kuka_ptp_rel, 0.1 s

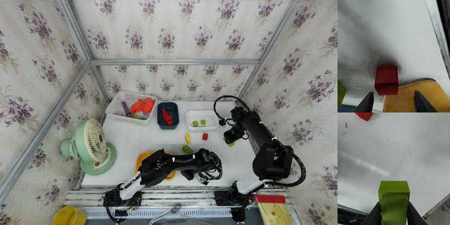R joints -5 95 78 -74 1 -31, 289 -325 125, 0 0 -100, 46 -89 0, 31. L joints -76 127 104 -79 -14 51, 139 -47 51, 18 29 -94, -80 60 3, 52. Camera -123 64 889, 64 -1 -77, -1 -100 1

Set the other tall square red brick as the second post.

R: GRIP(0.0)
L: PTP_REL {A1 0.14, A2 0.02, A3 -0.88, A4 1.01, A5 0.10, A6 0.25}
L: GRIP(51.3)
